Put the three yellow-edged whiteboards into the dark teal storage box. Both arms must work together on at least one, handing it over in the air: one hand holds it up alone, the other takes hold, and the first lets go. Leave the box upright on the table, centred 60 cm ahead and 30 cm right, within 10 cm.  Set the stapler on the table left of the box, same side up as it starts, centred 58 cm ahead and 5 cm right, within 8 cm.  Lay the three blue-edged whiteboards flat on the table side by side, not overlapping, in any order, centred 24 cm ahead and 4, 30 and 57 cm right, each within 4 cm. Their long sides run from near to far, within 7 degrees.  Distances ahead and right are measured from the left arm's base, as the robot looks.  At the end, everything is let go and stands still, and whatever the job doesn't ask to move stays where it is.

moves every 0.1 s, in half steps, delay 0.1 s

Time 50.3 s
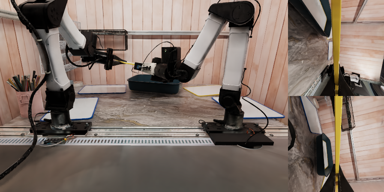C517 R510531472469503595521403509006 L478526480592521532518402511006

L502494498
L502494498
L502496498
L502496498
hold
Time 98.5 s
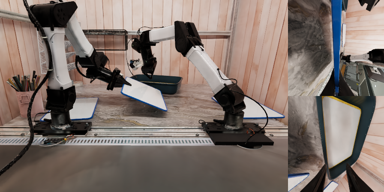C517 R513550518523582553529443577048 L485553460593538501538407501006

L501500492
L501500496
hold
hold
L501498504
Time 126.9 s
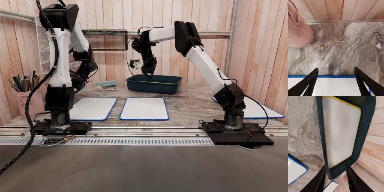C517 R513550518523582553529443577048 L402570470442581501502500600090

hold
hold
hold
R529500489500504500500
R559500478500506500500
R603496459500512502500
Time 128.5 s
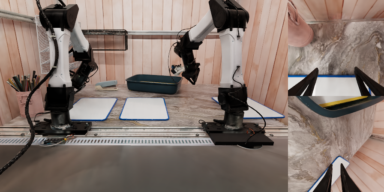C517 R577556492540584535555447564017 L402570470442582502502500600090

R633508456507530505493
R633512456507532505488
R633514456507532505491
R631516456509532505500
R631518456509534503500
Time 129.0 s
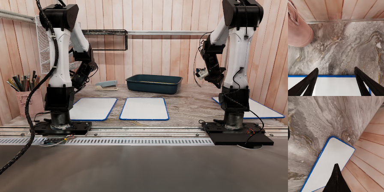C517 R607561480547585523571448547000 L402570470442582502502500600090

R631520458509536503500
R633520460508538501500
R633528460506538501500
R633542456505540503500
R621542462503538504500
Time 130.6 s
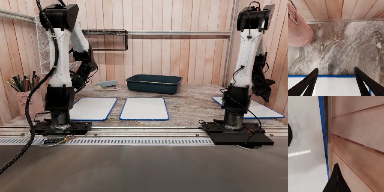C517 R653571461552585498585448504000 L402570470442582502502500600090

R501500506
hold
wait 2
R500510502
R501520504
R501526504
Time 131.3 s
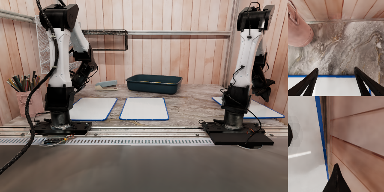C517 R654572463552585499585448503000 L402570470442582501502500600090

R498528502
R498524498
R497524494
R488532488495500505500
R479542481491498510500
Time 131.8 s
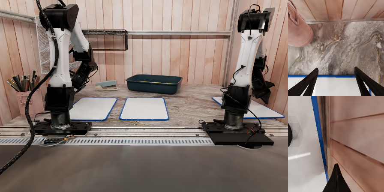C517 R655575464553585500585447502000 L402570470442582501502500600090

R461548472488496516500
R448550468487496520500
R441542471487496520500
R435536472487494518500
R426534472487498518500
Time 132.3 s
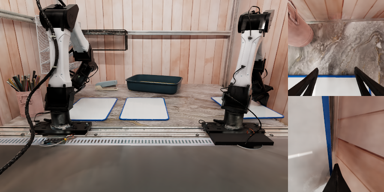C517 R652580463549587499587451503000 L402570470442582501502500600090

R422528470487502516500
R420518471490508512500
R415512474492510512500
R392512471492512513500
R377516468490512516500
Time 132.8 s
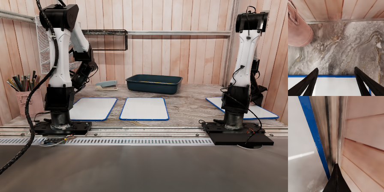C517 R643580464550587497587450499000 L402570470442582501502500600090

R386512462490516514500
R383522455487514518500
R380532451484510525500
R395538444482506527500
R417538439482508525500
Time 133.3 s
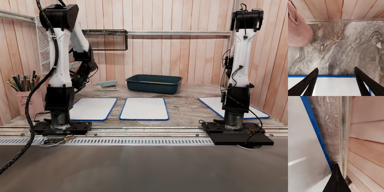C517 R631577466554584497583446489000 L402570470442582502502500600090

R425538437482506525500
R425536439480504524500
R425536439480502524500
R429536439480502524500
R431536440480502524500
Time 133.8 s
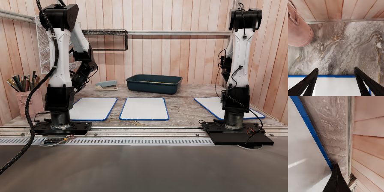C517 R626577466554584496583447484000 L402570470442582501502500600090

R433536440479502522500
R438534441477500522500
R443536440477498522500
R448534442477498522500
R452534441477498522500
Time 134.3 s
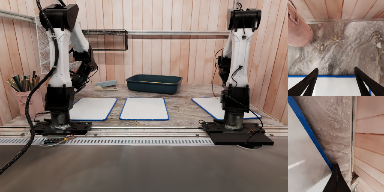C517 R624577466554584496583447482000 L402570470442582501502500600090

R452534441477496522500
R452534443477496522500
R452534443477496522500
R452534443477496522500
R452534443477496522500
R454534443477496522500
R454534443477496522500
R451536435475482522500
R449536427475468522500
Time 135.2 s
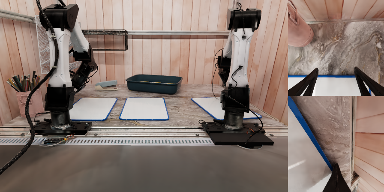C517 R623577465553584496583447482000 L402570470442582501502500600090

R448538421473456523500
R452538421471450521500
R444538422473468519500
R434536422475488518500
R421534416477506518500
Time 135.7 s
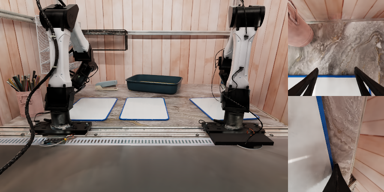C517 R620577461552585505585448498000 L402570470442582502502500600090

R408532408479516518500
R395532402479520518500
R390530399479522518500
R393528404478518516500
R400528409478514516500
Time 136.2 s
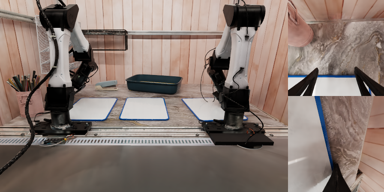C517 R605577457553585503585448491000 L402570470442582502502500600090

R415528417478510516500
R430528422478508516500
R452526429478506516500
R467526435478504516500
R498514438477504510500
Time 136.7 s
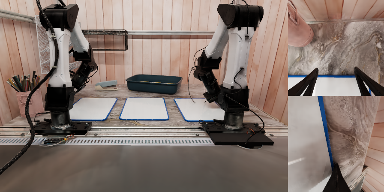C517 R596577454553585502584448489000 L402570470442582502502500600090

R518504438478502504500
R528498439478502500500
R528498439477498498500
R530470448479496495500
R530440459483494497500
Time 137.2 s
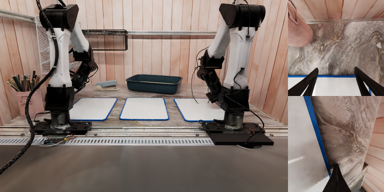C517 R599577450551586498585449489000 L402570470442582502502500600090

R525444465487496496500
R516460475489494498500
R508484472487494496500
R505494471485494496500
R506494475489496498500
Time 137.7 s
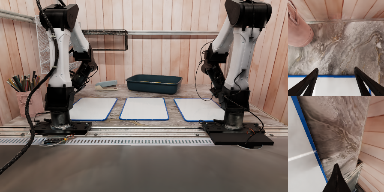C517 R601570449551586497585449490000 L402570470442582502502500600090

R504494477489496498500
R505494481491498497500
R504494485495498497500
R505496491
R503498495
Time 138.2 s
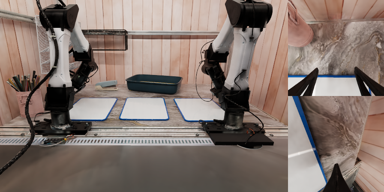C517 R601569447552585494585448493000 L402570470442582502502500600090

R503502495
R501504496
hold
hold
hold
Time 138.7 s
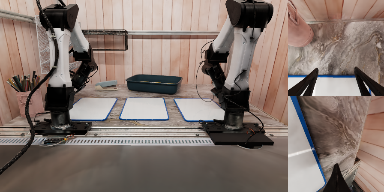C517 R602569446553585494585447494000 L402570470442582502502500600090

hold
R499466504500500500520 L502466498
R497434505500500500520 L505434495
R493394507500500500540 L509394492
R493370507502502500531 L510368486
R491386495498502500519 L508380476
R491412483492502501500 L509404470
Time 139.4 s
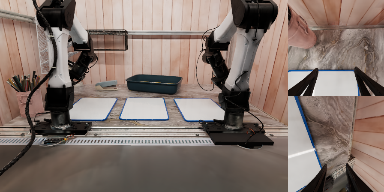C517 R601552450553585498585447491049 L403553473442582504502496600090

R494452477490502500500 L509448466492500501500
R495476481492502501500 L505474471492500501500
R496488488 L505484479
R495490497 L504486485
R496490503 L504486489
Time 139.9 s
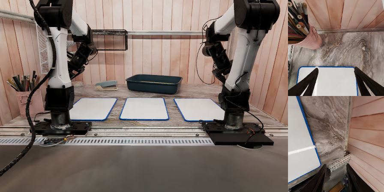C517 R601547446553585493584447494050 L403548470442581500502501600090

R497490505 L505486491
R497490505 L503486493
R497492505 L501492496
R496496503
hold
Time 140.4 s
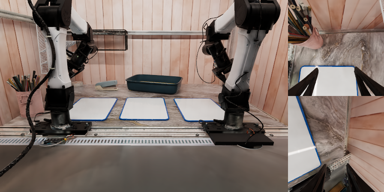C517 R601546447553585494584447493050 L404546469442581501502500600090

hold
hold
hold
hold
hold
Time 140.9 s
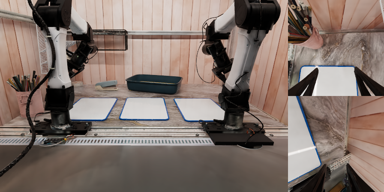C517 R601545447553585494584447493050 L404546469442581501502500600090

hold
hold
hold
hold
hold
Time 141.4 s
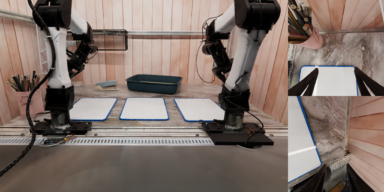C517 R601546447552585494585447493050 L404546469442581501502500600090

hold
hold
hold
hold
hold
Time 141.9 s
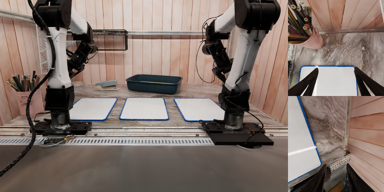C517 R601546447552585494585447493050 L404546469442581501502500600090

done
